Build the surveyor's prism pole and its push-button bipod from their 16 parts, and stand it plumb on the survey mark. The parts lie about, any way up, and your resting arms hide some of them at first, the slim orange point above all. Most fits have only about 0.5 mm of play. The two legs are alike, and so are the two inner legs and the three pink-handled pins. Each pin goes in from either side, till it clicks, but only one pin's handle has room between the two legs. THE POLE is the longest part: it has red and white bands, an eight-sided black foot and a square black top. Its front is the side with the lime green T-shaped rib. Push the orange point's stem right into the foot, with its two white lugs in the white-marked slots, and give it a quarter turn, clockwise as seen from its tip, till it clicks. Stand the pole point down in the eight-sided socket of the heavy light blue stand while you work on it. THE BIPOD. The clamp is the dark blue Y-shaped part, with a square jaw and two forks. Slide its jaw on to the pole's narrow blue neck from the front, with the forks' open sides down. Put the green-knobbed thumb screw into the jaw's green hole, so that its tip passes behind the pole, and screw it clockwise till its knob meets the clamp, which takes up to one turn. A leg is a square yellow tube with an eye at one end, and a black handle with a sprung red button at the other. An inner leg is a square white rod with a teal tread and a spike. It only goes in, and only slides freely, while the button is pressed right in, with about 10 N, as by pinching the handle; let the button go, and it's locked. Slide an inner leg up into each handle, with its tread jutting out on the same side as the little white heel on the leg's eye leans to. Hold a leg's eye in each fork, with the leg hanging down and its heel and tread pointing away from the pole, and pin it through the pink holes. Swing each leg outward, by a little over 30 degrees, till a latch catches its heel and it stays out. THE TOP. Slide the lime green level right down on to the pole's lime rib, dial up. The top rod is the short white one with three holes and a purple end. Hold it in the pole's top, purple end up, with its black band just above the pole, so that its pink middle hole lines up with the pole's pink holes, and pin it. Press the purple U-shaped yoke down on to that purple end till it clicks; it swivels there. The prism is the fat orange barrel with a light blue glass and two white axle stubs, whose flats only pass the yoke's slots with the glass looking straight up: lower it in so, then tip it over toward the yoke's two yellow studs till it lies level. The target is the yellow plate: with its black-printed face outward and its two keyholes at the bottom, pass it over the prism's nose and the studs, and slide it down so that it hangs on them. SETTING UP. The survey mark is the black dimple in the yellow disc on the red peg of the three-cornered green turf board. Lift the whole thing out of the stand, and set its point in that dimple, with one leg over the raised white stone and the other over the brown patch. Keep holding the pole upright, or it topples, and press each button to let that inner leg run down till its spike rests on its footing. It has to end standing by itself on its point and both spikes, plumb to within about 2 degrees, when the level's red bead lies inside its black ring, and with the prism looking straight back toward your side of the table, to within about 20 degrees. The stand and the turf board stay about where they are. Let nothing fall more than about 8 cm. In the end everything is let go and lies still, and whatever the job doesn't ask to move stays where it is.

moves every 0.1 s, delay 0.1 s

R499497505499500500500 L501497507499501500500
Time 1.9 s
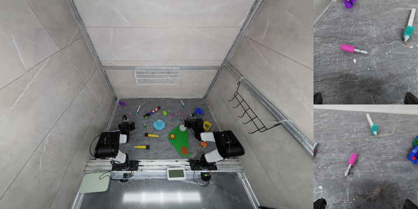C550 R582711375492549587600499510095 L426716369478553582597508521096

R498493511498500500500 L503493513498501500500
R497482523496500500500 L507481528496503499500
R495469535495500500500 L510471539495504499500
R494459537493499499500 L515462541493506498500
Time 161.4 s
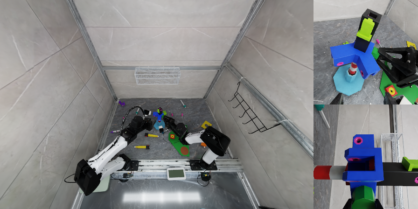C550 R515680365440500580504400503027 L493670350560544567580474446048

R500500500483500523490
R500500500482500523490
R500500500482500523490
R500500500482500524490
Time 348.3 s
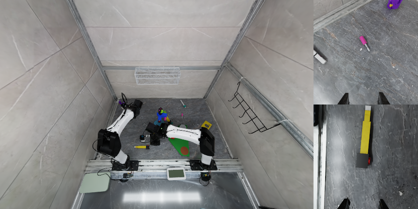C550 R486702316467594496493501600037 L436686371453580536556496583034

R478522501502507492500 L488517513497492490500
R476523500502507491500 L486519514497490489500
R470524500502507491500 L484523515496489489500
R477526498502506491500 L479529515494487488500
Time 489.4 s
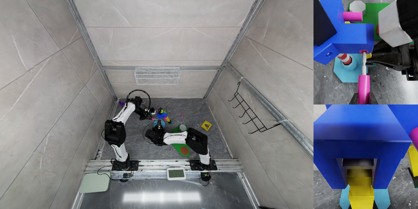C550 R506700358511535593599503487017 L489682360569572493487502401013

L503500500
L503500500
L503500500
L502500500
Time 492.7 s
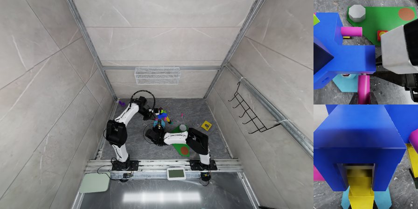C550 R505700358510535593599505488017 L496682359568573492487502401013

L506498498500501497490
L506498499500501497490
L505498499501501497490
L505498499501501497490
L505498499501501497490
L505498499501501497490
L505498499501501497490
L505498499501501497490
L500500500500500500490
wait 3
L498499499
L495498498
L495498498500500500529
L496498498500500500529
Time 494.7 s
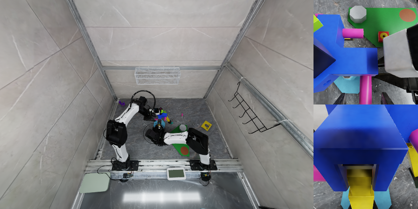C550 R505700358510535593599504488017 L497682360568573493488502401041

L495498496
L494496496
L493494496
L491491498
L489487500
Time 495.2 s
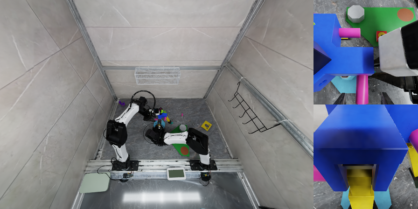C550 R505700358510535593599504488017 L496683359568573491486501401041

L485481502
L483475503
L482474502
L483477500
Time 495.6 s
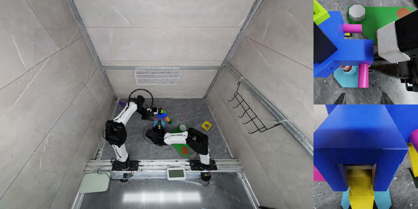C550 R505700358510535593599504488017 L492679360568573493487502401041

L488485498
L494491497
L497495498
L498495500
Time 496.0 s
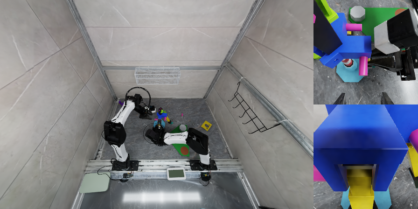C550 R505700358510535593599504488017 L489675359568573492487502401041

L498495501
L499495502
L499496502
L499498501
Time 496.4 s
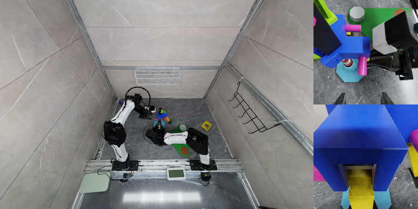C550 R505700358510535593599504488017 L489674359568573492486502401041

hold
hold
R500500499499500500490
R499500499497500500490
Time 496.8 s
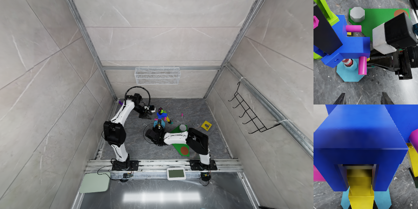C550 R505700358510535593599504488017 L489673359568573492487502401041

R499500497494500501490
R498500495491499501490
R498499493488499502490
R497499492486499503490
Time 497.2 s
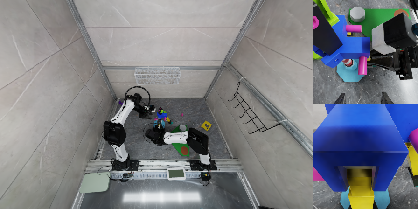C550 R506700357510538592599503487017 L489673359568573493487502401041

R497499491484499504490
R498499491484498504490
R499498490483498504490
R499498491483499503490
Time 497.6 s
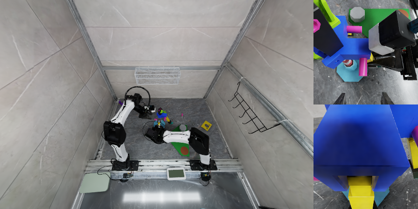C550 R505700355509550586599503488017 L489673359568573493487502401041

R499497492483499503490
R499497492484499503490
R499497491484499504490
R499497491483500504490
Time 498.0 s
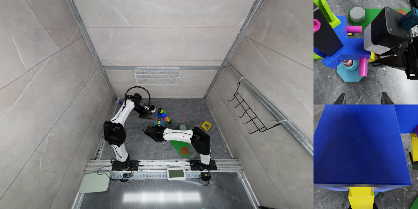C550 R505699352507563577599503488017 L489673359568573493487502401041

R499496491484500504490
R499496491484500503490
R499497493488500503490
R499497494490500503490
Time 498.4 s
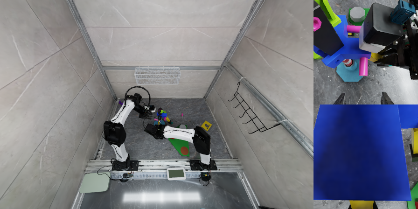C550 R505698350506573568599503488017 L489674359568573492487502401041

R499498497494500502490
R500498498495500502490
R500498498496500502490
R500499499497500502490
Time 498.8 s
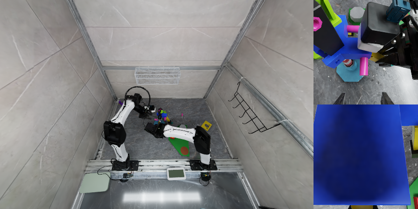C550 R504698350506575566599503488017 L489674359568573492487502401041

R499499499497500502490
hold
hold
hold
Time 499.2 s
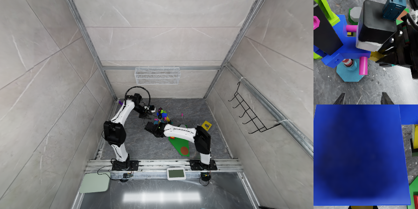C550 R504697350505577564599504488017 L489674359568573492487502401041

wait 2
R500499499501500500490
R500497499
R500497499501500499521
R500497499501500499521
R500497500502500500517
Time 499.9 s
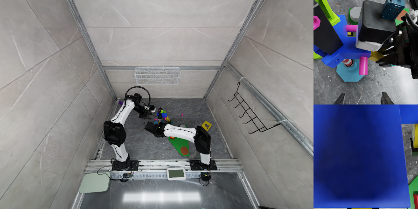C550 R505698348505579562599503488035 L489674359568573492487502401041

R498494503504500500500
R498493505505501500500
R498493505505501500500
R498491504505501500500 L498502507501501500500
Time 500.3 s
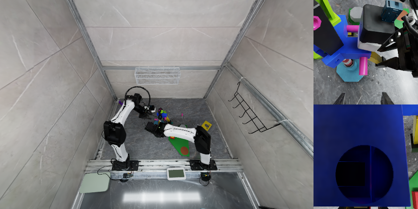C550 R505698348505579561599503488036 L489674359568573492487502401041

R498490503505501501500 L496503515503502500500
R498489500504501501500 L492506527507503500528
R498488496 L489509534508504500528
R498487494 L488509534509504500515
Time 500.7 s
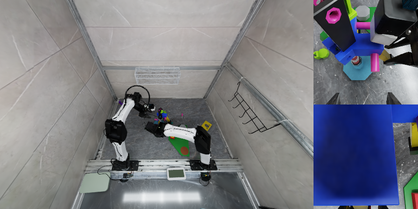C550 R505697349506578563599503487036 L487675366569573495486506401061

R499483491 L491511536509504501500
R500480489 L493513536509504502500
R501478489 L495513537509503502500
R505473487 L502517536506500504500
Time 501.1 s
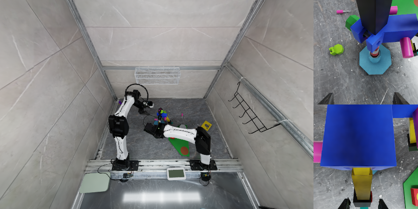C550 R504694345505578563599504488036 L485678380569573499483515402069

R510469485 L508520535503496507500
R513468484 L513520535501493508500
R517464484 L517522535500490509500
R522464484 L523523533499488509500
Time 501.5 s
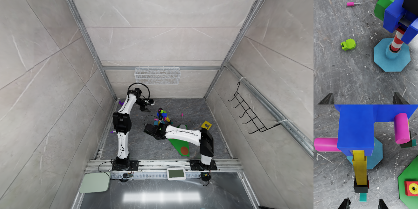C550 R506686341504577563599505488036 L487684391566575504487516402069

R526464484 L524524534498486509500
R520473489 L516518526499489508500
R517478491 L517519525499488507500
R514484493501500497500 L519521524499486506500
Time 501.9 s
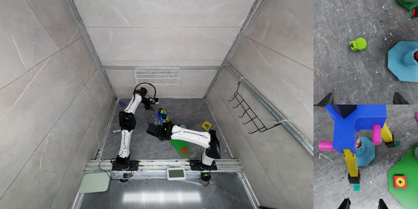C550 R511678337503577564599506487036 L494690398562578507495513401069

R514485493501500497500 L523522526499485506500
R510487495 L529528521498486504500
R507489497 L531531516497486502500
R504492499 L530530512497486500500
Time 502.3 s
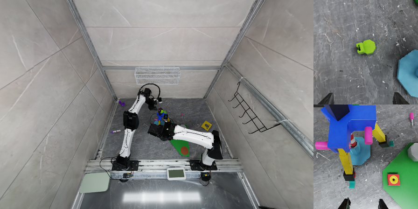C550 R514675335505577563599504487036 L502696404559580511505510401069

R503494499 L529530509497487499500
R502494499 L526529508498489499500
R502495500 L522526507499490499500
R501496500 L518522507500492500500
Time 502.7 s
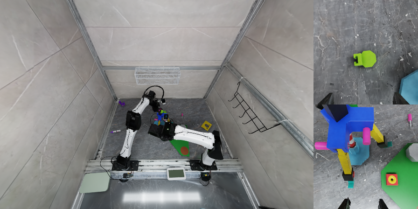C550 R514674335505577564599504487036 L511705404560579512516503401069

R501497501 L515518507500493500500
L512514507501494501500
L510514505501495501500
L509514503501496501500
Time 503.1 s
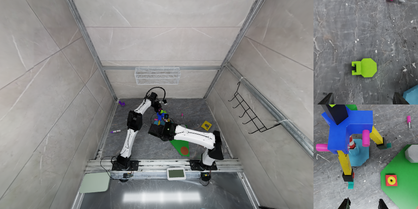C550 R514673335505576565599504487036 L515708405561578513521501402069

L509515503500496502500
L510514503501496502500
L510514503501496502500
L508511503502497501500
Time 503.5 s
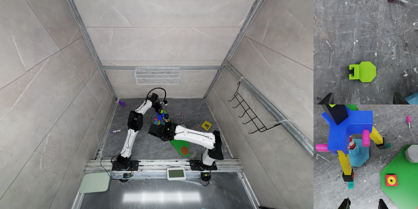C550 R514673335505576565599504487036 L516710404561578513523499403069

L506510503502498502500
L503509503502498502500
L503507503502498502500
L503506503502499502500
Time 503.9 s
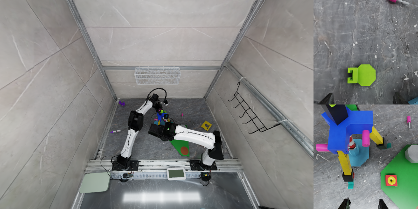C550 R514673335505576565599504487036 L517711405561578514524498403069

L502507502502499502500
L502507502502499502500
L501506501
L500502502
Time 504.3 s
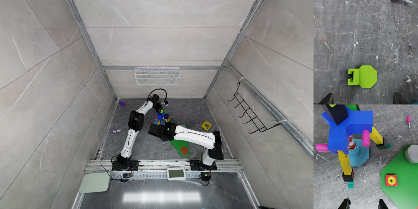C550 R514673335505576565599504487036 L518713405560579515525499403069

L500499502
hold
hold
hold
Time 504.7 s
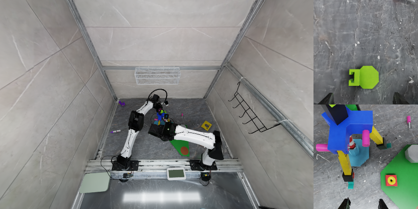C550 R514673335505576565599504487036 L518713405559579516525501403069

hold
L503506501
L506513502
L510521502
L511524502
L511522502
L508514502
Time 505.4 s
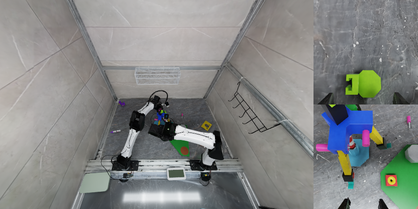C550 R514673335505576565599504487036 L520719406559579515525500403069

L507509504
L506506504
L506506504
L506505503
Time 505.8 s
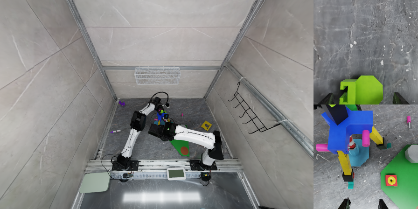C550 R514673335505576565599504487036 L522724406559579515525499403069

L506505503
L506504504
L506503504
L504501504
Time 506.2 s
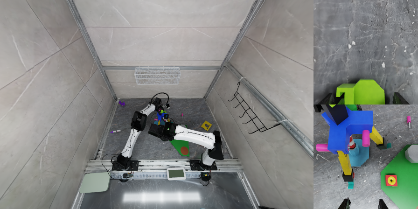C550 R514673335505576565599504487036 L523726406559579515525499403069

L504498504
L504495504
L504495504
L504495503
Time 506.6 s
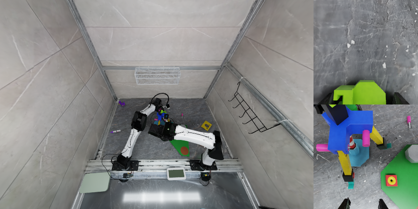C550 R514673335505576565599504487036 L523727406559579515525499403069

L503496502
L501498501
L500498501
L500498501
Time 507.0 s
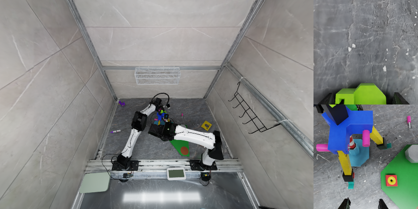C550 R514673335505576565599504487036 L524727406559579516525500403069

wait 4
L500499501500500500460
L500499501500500500460
L500500500500500500460
L499503498499500501460
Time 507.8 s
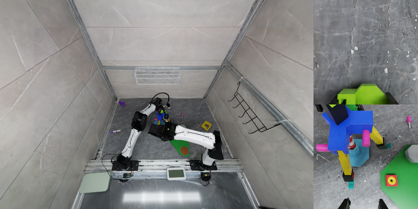C550 R514673335505576565599504487036 L524725407560578517525501403049

L499504498499500501460
L499503498499500501460
R502501502497501501500 L499498497
R504502504495502502500 L500493497
R509504508490504504540 L498481496499501500490
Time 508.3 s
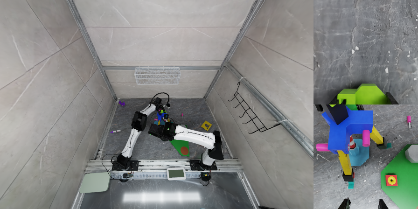C550 R514673335505577564599504487036 L524726407559579517525501403049

R515505513486507506540 L497467497
R518503514482508508524 L491455498502504496490
R518502511481507509500 L484446498505506493490
R512500503484504508500 L484449497505506492490
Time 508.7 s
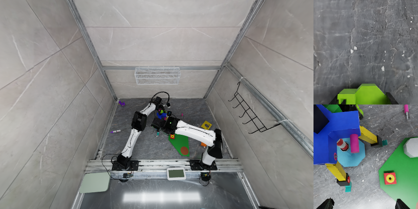C550 R520675342506585552596509475078 L524723406559579514523499403049

R511500500484503508500 L477442498508508489490
R510499499484503509500 L473438499511510486490
R510498500485503509500 L475442497512511486490
R512496502485504510500 L475440499515512484490
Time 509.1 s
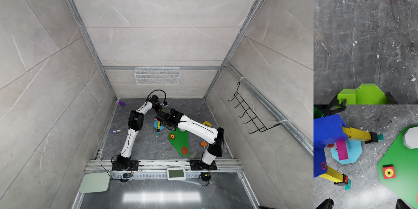C550 R524676344502592540594512467078 L515713405565574513519501402049

R512495501485504512500 L477438499518513483490
R509495499486503511500 L481442497517513485490
R510492499486503513500 L479440497519513484490
R508490499486503514500 L477438496520513484490
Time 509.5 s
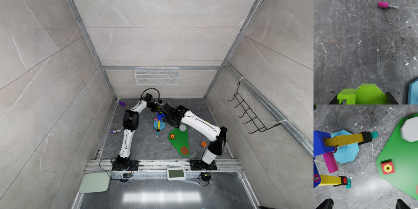C550 R528675346495596528589517458078 L507704406574565515511510401049

R507491499488503513500 L480444494518512485490
R508488499488503514500 L478442494519511485490
R507487498488503516500 L477440493521512484490
R506487498489502514500 L481446491519511486490
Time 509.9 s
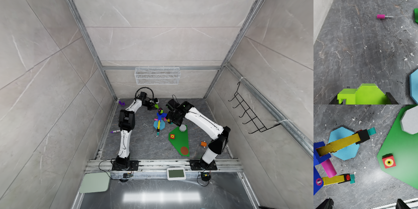C550 R532673349485597518583523450078 L499695406582555517505522403049

R507484499490503516500 L478443492520510486490
R506482499489503518500 L476441491522510485490
R505484498491502516500 L481448490519509487490
R506480499491503518500 L483446488515507488490
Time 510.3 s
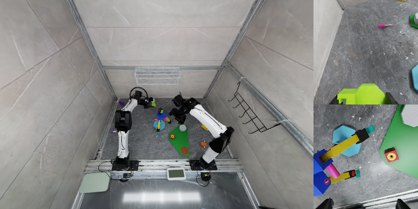C550 R536670351474596513577528442078 L493687406587545519503534406049

R506476498491503521500 L487445485512506488490
R508471500491504524500 L494444479503502490490
R511467502492505526500 L500443475495498491490
R509464501493504527500 L505445473487494492490
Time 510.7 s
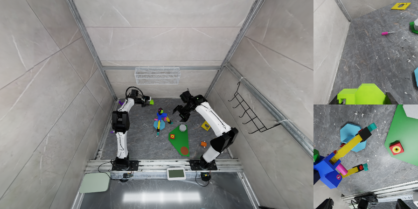C550 R542664355457590509563537432078 L489676405590537521505540408049

R508462500494503528500 L507449472481492492490
R508460499496503529500 L508454473478490493490
R509458499497503529500 L511458473476490494490
R506460495497504529500 L511461473475489494490
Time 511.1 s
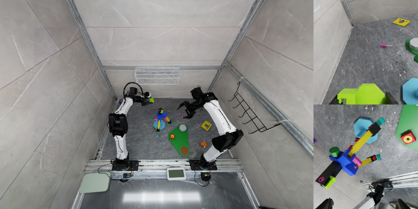C550 R548655358439578511546546424078 L491664400591536523515522404049

R502463493496504528500 L510462474475488494490
R496471488493505527500 L508463474475486494490
R492480486489507527500 L508463474476486494490
R490488489490504521500 L504471480483490495490
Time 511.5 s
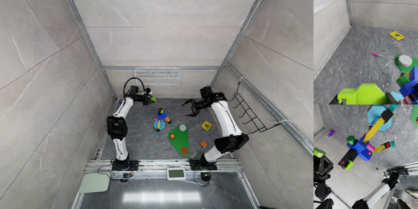C550 R551647356425564514529551419078 L494656394590537524527498404049

R490489493492504519500 L504472482485490495490
R491488497493504518500 L503475483485491495490
R493490496492504517500 L504475483486491496490
R494489497495502514500 L503476484491494496490
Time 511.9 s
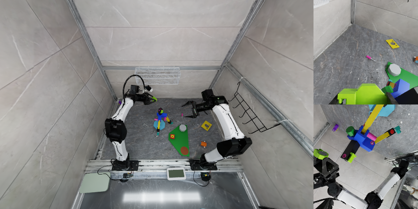C550 R549647354419557514518547414078 L496653392589538526535483408049

R494490498497501512500 L501476484493495497490
R495492498498500511500 L500476485495495497490
R496493497498500510500 L501476485495495497490
R496493498498499509500 L502475485496496497490
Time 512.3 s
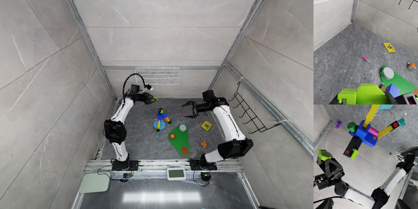C550 R549646354416552515512545412078 L497650390588539528540472413049

R496493497498499508500 L502475484496496496490
R496494497498499508500 L501476485496496496490
R496494497498499508500 L500477486498496497490
R497494497499498507500 L500480488500498498490
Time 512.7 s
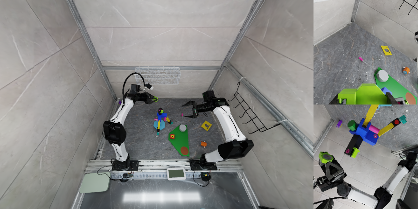C550 R549645354415551515510544411078 L498647388588539528542465416049

R497494498499498507500 L499483489
R497495498499498506500 L499485490503500499490
R497495498499498506500 L498485490503500499490
R497496498500498505500 L499485490503500499490
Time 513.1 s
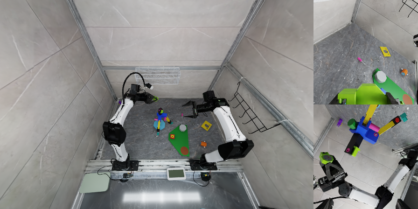C550 R549645353414548515509544411078 L498646388588538529543464417049

R498498499500499504500 L499486491503500499490
L499491494
L500498497
R500498500 L500503501
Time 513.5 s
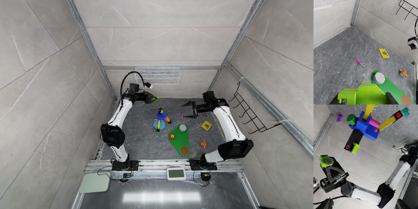C550 R548644353412545513509544410078 L498642385588537530543466416049

L501504502
L501502502
L501502502
L500502502
